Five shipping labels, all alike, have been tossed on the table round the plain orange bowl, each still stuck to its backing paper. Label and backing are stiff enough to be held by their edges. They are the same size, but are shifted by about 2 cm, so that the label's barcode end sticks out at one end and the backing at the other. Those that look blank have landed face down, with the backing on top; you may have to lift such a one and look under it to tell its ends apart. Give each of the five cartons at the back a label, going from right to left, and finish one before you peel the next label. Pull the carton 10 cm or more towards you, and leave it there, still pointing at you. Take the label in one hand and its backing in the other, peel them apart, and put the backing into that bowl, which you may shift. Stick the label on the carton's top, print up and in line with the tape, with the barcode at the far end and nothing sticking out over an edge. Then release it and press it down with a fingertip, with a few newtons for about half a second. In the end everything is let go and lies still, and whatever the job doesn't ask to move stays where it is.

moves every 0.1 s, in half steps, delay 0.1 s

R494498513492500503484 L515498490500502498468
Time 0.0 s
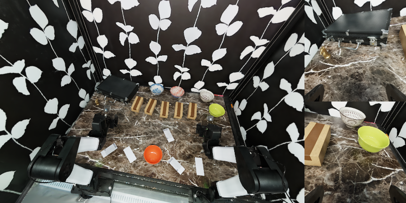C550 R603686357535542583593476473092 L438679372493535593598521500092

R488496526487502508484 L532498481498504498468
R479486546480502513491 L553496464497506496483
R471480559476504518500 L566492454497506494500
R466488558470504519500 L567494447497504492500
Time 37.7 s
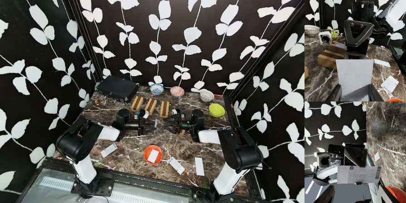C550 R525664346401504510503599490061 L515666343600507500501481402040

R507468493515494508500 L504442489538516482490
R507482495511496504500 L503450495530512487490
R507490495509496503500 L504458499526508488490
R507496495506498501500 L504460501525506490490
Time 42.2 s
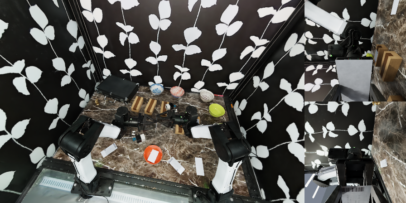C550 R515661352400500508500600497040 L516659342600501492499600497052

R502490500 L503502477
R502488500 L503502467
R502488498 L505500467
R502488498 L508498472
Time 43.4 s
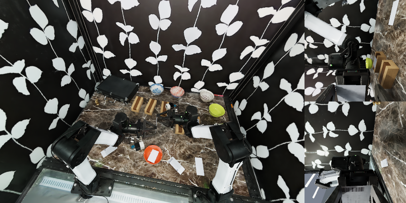C550 R515660352400500508500600497040 L515659331600501490499600497059

L505500503
L505502503
L505500503
L505500503
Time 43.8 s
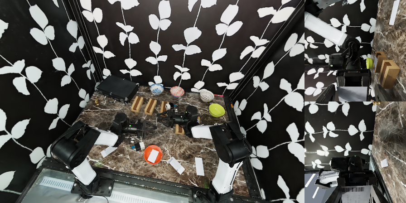C550 R515660352400500508500600497040 L516659331600501491499600497059

hold
hold
hold
hold
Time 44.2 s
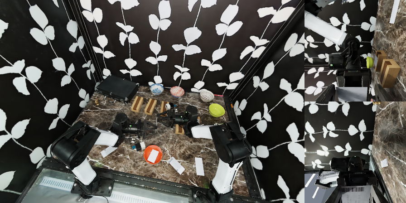C550 R515660352400500508500600497040 L516659332600501493499600498059

hold
L500496500498502500468
L500492500498502500468
L500492500498502500483
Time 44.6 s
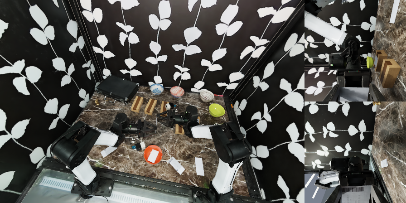C550 R515660352400500508500600498040 L516658332600500493499600499040

L500496500498500500489
L496496501498506500489
R502500500 L492496499498512500489
R508500499 L477496497498524500490
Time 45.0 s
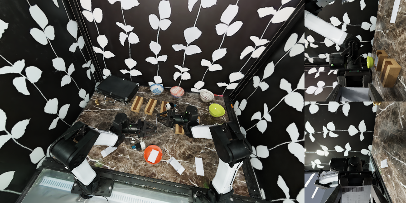C550 R515660352400500508500600498040 L516658331600501492499600498040

R512500498 L467498493498536500490
R533508501496500488490 L462502490495528509490
R553516504494500477490 L463512481489516520490
R573526511494500462490 L474522461480504531490
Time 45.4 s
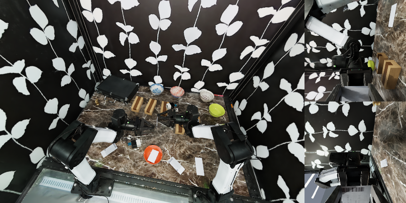C550 R518659353400504509504600497040 L511658332599504483496600498040

R579540516493498453490 L483524452479496538490
R557554500488494459490 L491530465480494531490
R562578493481494452490 L499542468475488538490
R574588495478494447490 L505548467474484542490
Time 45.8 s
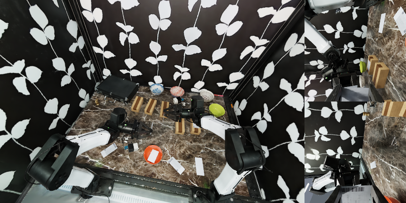C550 R528657359403520512521598502040 L509659326598516485482598493040

R559582491477496457490 L506534473479486534490
R563596490475496453490 L506528475481484535490
R565602486470496452490 L508534474480480539490
R549582491476496461490 L507526481481484533490
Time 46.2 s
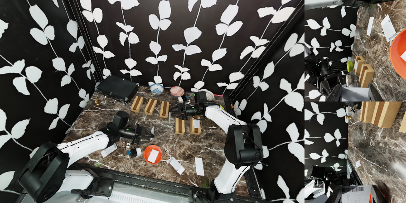C550 R537664363410542512542591498040 L511663319594533489466593485040

R556578496480496459490 L509522480481480535490
R560580497479496453490 L509526482479476538490
R564584507480498446490 L514530474476474544490
R566590506477498443490 L512530472475472546490
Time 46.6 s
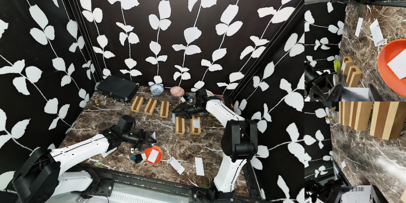C550 R545670367421560512560580497040 L514667313587548492452585477040

R562590499475500441490 L509530480475470548490
R558588497475500441490 L506532483477468550490
R551586492475500439490 L502536488475468550490
R545582489475500439490 L500542488476468552490
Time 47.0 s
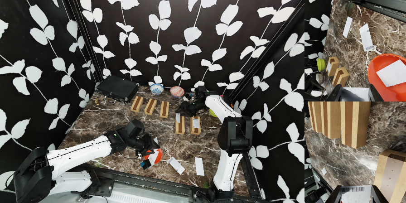C550 R554677372441580511580560492040 L517670308576565497438571466040

R530570481477498455490 L493538497478472542490
R523566476477500455490 L491534495480474541490
R523564476475502455490 L491532495480474539490
R519558481478502461490 L497524494483480533490
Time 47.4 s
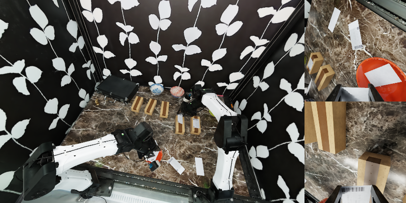C550 R558682373460591509591540491040 L517674307561579499429554455040

R517556479478504459490 L495524495483478535490
R518556475477504455490 L491526495481478537490
R516550475478504461490 L495522495483480533490
R516548473477504455490 L491524493481478537490
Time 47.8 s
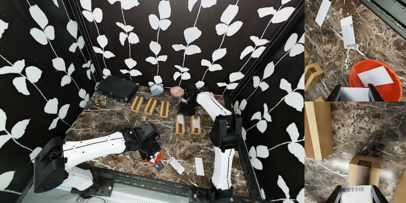C550 R558685374478597508597523490040 L518677307549587499426541446040

R518546471476506449490 L487524492480478541490
R518542473478506459490 L489522494477476548490
R518540469477504471490 L485522494475474550490
R521538466477504481490 L478520491476472554490
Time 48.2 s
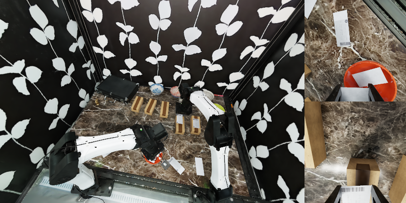C550 R557686374493599507599508490040 L519678307535593496426526439040

R520536471480504487490 L474518488476472554490
R516534473480504491490 L472516486480480543490
R512536474481502493490 L470514486484486531490
R511532476483502494490 L470512486489490520490
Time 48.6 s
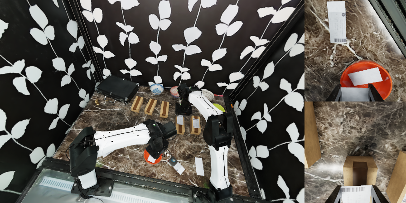C550 R559688372498600503599503488040 L519680307517598492429506430040

R508520485489502496490 L480508489492494513490
R505504491 L487506492494496511490
R502498498 L489506494493496509490
L493506495495496507490
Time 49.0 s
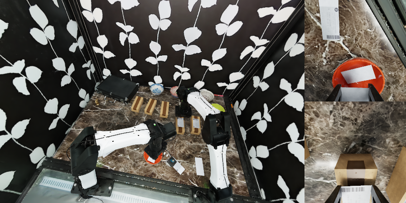C550 R560691370500600498599500487040 L517680306513599490430502428040

L497506496497498505490
hold
hold
hold
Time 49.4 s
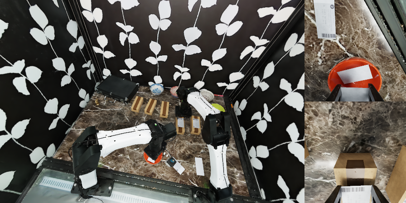C550 R560691370500600498599500487040 L516681306511599489431500427040

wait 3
R498510500 L502514500
R498522500 L504528497
R498524500 L504546497
R498524498 L499560496
R499516496500500500514 L500550498
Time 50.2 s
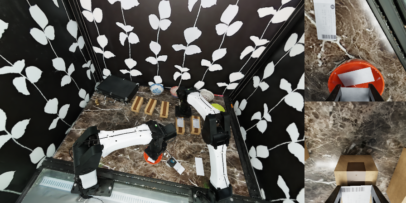C550 R559692370499600499599500487040 L516685305511599489431499428040

R499512496498500500512 L502532500
R498482498504498501509 L504514501
R496452503510498502500 L500510500
R486450488511498504515 L497510496498500500514
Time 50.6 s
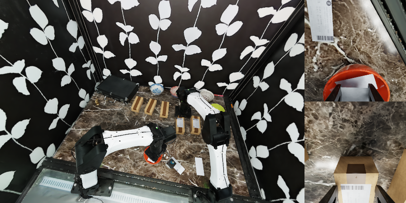C550 R559692371499600499599500487051 L517688306511599489431500428040

R474450476513498504515 L495508497498500500511
R469460466509500503528 L495506497498500500508
R465478467507500503520 L495504497
R472494478502498502511 L500488498
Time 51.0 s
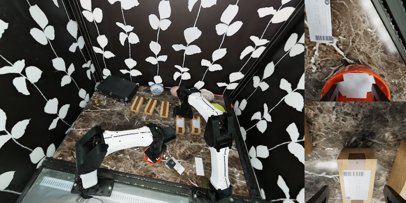C550 R558688368499600501599501487080 L516689306511599489431499428051

R484502486 L502474500
R493496495 L502466500
R495496497 L502462502
R495498495 L502460502
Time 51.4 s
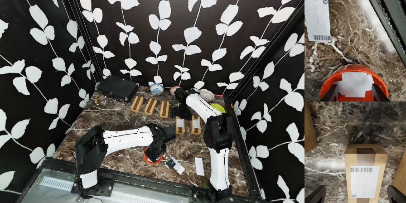C550 R556689366499600501599501487086 L516688305510599489431499428051

R495498495502500500500 L502460500
R495498495 L502458500
R497498494 L502458500
R495498495500498500500 L502462500
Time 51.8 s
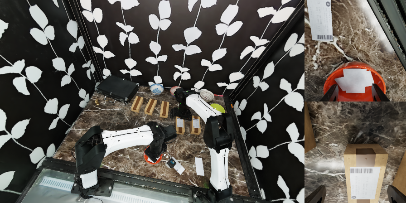C550 R556690366499600501599501486086 L516685305509599488431498428051

R495498495 L500468500
R495498495 L502470500
R495498495 L502472500
R495498495 L504472501
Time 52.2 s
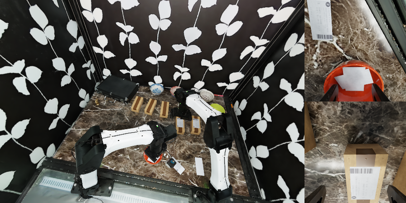C550 R556690366499600501599501486086 L516685305509599488431497428051

R495498495 L504472501
R497498494 L504474501
R497498494 L502480500
R499498496 L500490500
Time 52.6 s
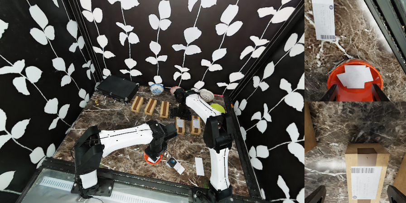C550 R555690366499600500599501487086 L517682305511599488431499428051

hold
R500494500
R500494502
R500494502
R500494502
R500494502502500502460
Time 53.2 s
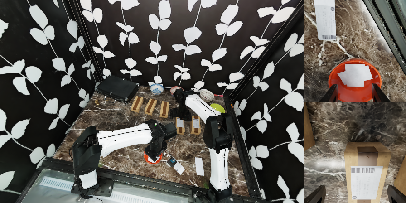C550 R555690365499600500599501487086 L517681305511599489431499428051

R500494502502500502460
R500496502502500502464
R500500502500500500484
R500502502500500500492
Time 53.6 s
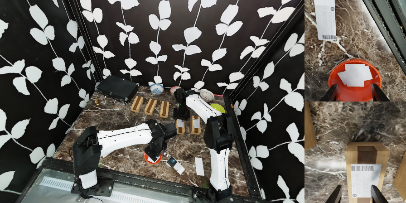C550 R555689365499600501599501487036 L517681305511599489431499428051

hold
hold
hold
R500516502 L473510494500500500485
R500532502 L445518486500500500485
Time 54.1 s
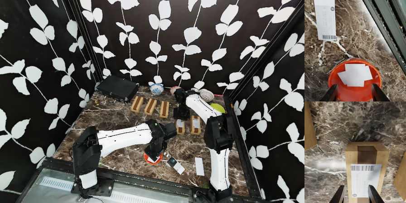C550 R555689365499600501599501487032 L516681305511599489431499428044

R500534500 L443518482500500500492
R500540500 L441512485
R500540502 L448512490503502495500
R500538500 L458528490
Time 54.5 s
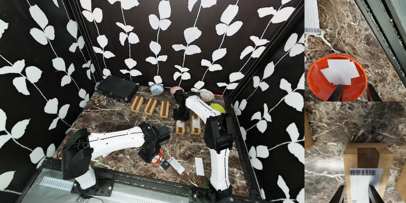C550 R555692365499600501599501487032 L507684302510599488432498427037

R500538500 L477538495
R500538500 L498546502
R500540500 L501554504
R500538500 L501544504
